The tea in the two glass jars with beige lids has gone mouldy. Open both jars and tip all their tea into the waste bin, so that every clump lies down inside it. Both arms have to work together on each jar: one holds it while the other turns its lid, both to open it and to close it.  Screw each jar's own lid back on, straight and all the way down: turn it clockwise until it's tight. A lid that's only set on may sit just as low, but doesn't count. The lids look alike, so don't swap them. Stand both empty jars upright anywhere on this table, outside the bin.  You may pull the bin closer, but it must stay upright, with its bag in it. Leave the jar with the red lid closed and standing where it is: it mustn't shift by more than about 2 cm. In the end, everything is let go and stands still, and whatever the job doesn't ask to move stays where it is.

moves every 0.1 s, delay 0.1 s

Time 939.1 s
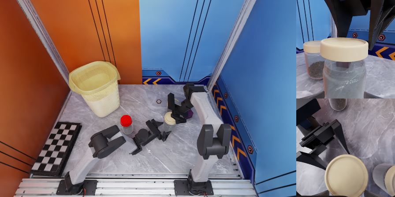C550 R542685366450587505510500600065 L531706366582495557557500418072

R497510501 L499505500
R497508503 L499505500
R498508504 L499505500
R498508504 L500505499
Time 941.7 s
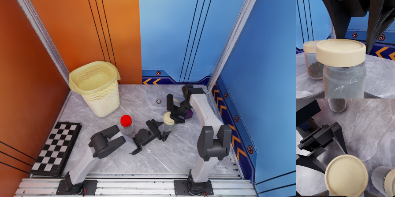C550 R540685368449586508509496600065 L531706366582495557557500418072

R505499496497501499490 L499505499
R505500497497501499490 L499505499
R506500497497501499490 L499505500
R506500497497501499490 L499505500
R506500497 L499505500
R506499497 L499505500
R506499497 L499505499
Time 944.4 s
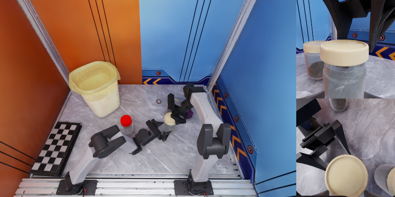C550 R541686367449586504510501599065 L531706366582495557557500418072

R501515503 L500505499
R501513504 L500505499
R501511505 L499505500
R501509505 L499505500
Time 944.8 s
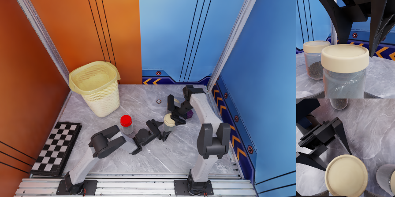C550 R541688366449586504510502599065 L531706366582495557557500418072

R501508504 L499505500
R501508503 L499505500
R501508503 L499505500
R501506503 L499505500
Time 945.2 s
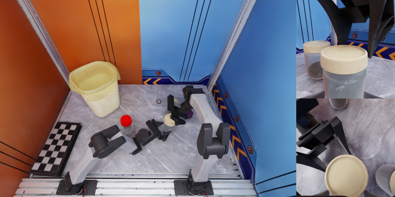C550 R542689367449586504510501599065 L531706366582495557557500418072

R499505502 L500505499
R499502502 L499505500
R499501502 L499505500
R498501502 L499505500
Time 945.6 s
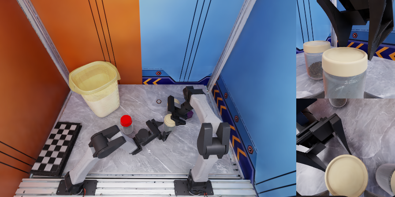C550 R542690367450586504510501600065 L531706366582495557557500418072

R498500502 L499505500
R499500502 L499505500
L499505500
R500500502 L499505500
L500505499
R500502502 L500505500
R500503502 L500505500
R500506502 L500504500
R500509502 L500505500
R500510502 L500505500
R500511502 L500505500
R500511502 L500504500
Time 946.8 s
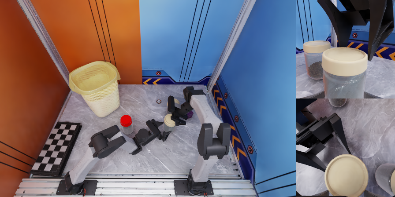C550 R542690367449586506510500599065 L531706366582495557557500418072

R500511502 L500505500
R499511502 L500504500
R500511502 L500505500
R500511502 L500505500
R499511502 L500504500
R499511502 L500504500
R499511502 L500504500
R500511503500495499490 L500504500
R500511505500490499490 L500505500
R500511506500486499490 L500505500
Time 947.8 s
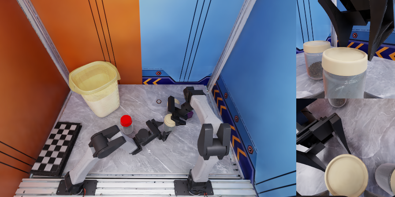C550 R542690367449586506509499600065 L531706366582495557557500418072

R500511507499482499490 L500505500
R500511507499480499490 L500505500
R500511506499480499490 L500504499
R500511504499484499490 L500505498
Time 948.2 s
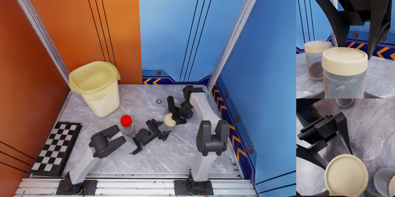C550 R542690369449586498495499600065 L531706367582495558558500418072

R500511503500489499490 L500505498
R500511502499492499490 L500505498
R500511502499494499490 L500504498
R500511501499495499490 L500504498
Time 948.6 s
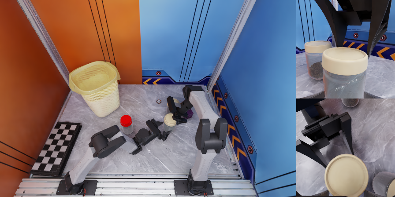C550 R542690369449586496490498600065 L531706367582495558558500418072

R500511501499495499490 L500505498
R500511501499495499490 L500505498
R500511501499495499490 L500505498
R500511500499501499490 L500505498
R500511498498507499490 L500505498
R500511496498512499490 L500504498
R499511495498517500490 L500504498
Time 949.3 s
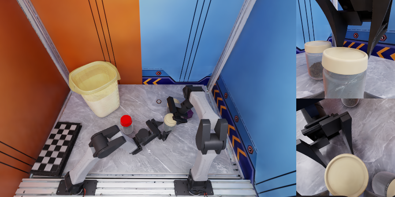C550 R542690369449586501494496600065 L531706367582495558558500418072

R499511494496520500490 L501504498
R498511494495522500490 L500504498
R497511494495522500490 L500505498
R497511494495523500490 L500505498
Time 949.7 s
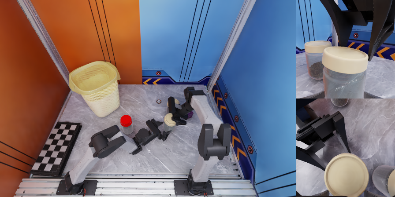C550 R542690368449585509509495599065 L531706367582495558558500418072

R496510494494524500490 L500505498
R496510494494524500490 L500504498
R496510494494524500490 L501504498
R495510494495524501490 L500505498
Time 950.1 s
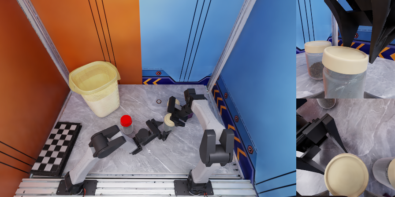C550 R542690366451585519528495596065 L531706367582495557558500418072

R496510495494519501490 L500505498
R496510497494514501490 L500504498
R497510498494509500490 L500505498
R497510498495507500490 L501504497
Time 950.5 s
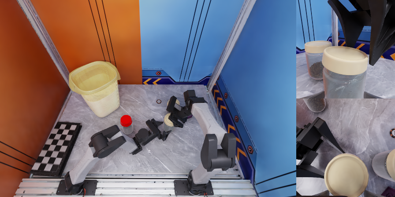C550 R541690366453585524539496592065 L530706367582495558558500418072

R498510497495505499490 L501505497
R498510497496505499490 L501504497
R498510497496505499490 L501504496
R498510497496504500490 L501505496
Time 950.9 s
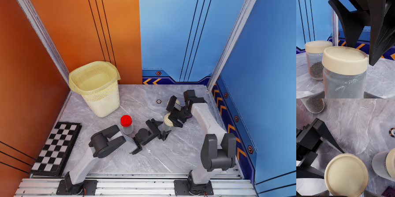C550 R541690366453585524540496592065 L530706368582495558558500418072

R498510497495504500490 L501505496
R498510497495504500490 L501505496
R499510498496499499490 L501505496
R500510500496494499490 L501504496
R500510501496489499490 L501504496
R500510502495485498490 L501505496
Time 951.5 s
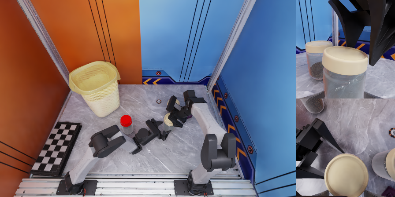C550 R541690366452585523538496592065 L530706368581495558558500419072

R500510502496482498490 L502505495
R500510501496480499490 L503504494
R501510501497479499490 L503504494
R500510501497479499490 L503504494
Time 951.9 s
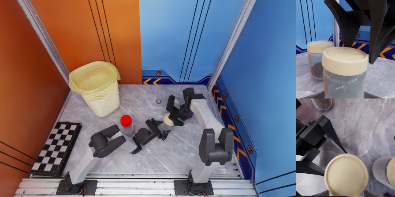C550 R541690368451586515524497597065 L530706368581495559559500419072

R500510499497484499490 L503504494
R500510498497488500490 L503504494
R500510498497492500490 L503504494
R500510497497494499490 L503504494
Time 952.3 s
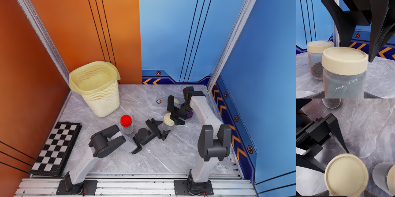C550 R541690368449585510514497599065 L530706368581495559559500419072

R501510497497495499490 L503504494
R501510497497496499490 L503504494
R501510497497496499490 L503504494
R501510497497496499490 L503504494
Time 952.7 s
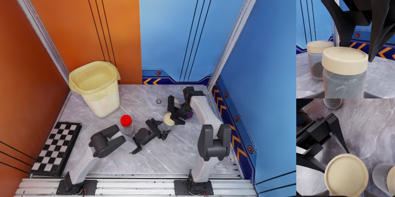C550 R541690369449585510513497599065 L530706368581495559559500419072

R501506497496496499490 L503504494
R501502497496496499490 L503504494
R501495496496496499490 L503504494
R501487496497497499490 L503504494
R501480495497498499490 L503505494
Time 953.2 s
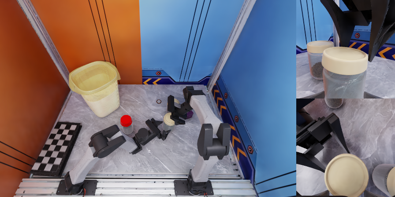C550 R541690369449586507511498599065 L530706368581495559559500419072

R501473495 L503504494
R500475495 L503504494
R500481492 L503504494
R501493485494500499490 L503504494
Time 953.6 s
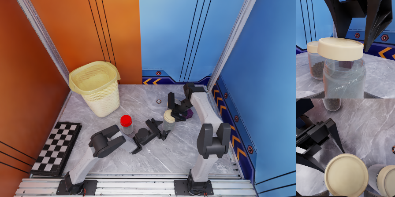C550 R542685372449586511510494599065 L530706368581495559559500419072

R501497484493500499490 L503504494
R501497485494500499490 L503504494
R500497485494500499490 L503504494
R500497485494500499490 L503504494
R500497485494500499490 L503504494
R501497485494500499490 L503504494
R501497485494500499490 L503504494
R501497485494500499490 L503504494
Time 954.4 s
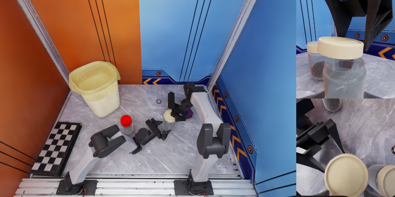C550 R542685370449586509510496599065 L530706368581495559559500419072

R500497487495500500490 L503504494
R500497491497500500490 L503504494
R500496495 L503504494
R500496499 L503504494
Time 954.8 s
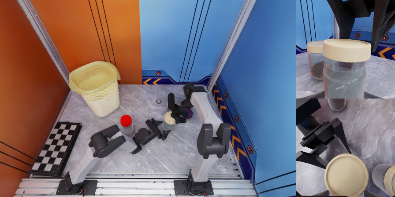C550 R542685367450586505510500599065 L530706368581495559559500419072

R500496501 L503505494
R500496502 L503504494
R500496503 L503504494
R500496503 L503504494
R500496503 L503504494
R500497502 L503504494
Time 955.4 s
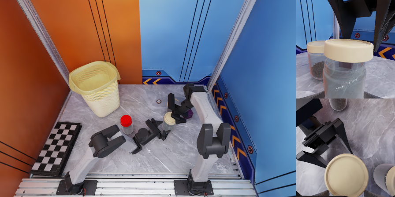C550 R542685367450586504510501599065 L530706368581495559559500419072

R500498502 L503504494
R500498501 L503504494
R500498501 L503505494
R500498501 L503504494
R500499501 L503504494
L503504494
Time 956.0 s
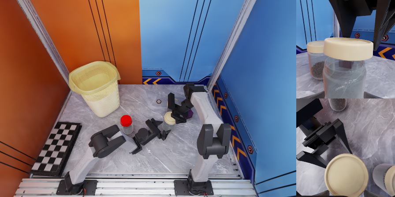C550 R542684367450586505510500599065 L530706368581495559559500419072

L503504494
L503504494
R501502502 L501505497499501501490
R502503503 L500504500499500501490
R502507503 L500505500
R501510503 L500504500
R501511503 L500504500
R501513501 L500505499
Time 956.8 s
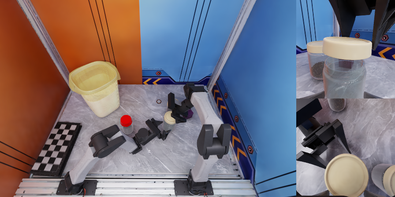C550 R542685368450586506510498599065 L530706368581495559559500419072

R502515500 L500505500
R502517500 L500504500
R502516500 L500504500
R502515500 L500505499
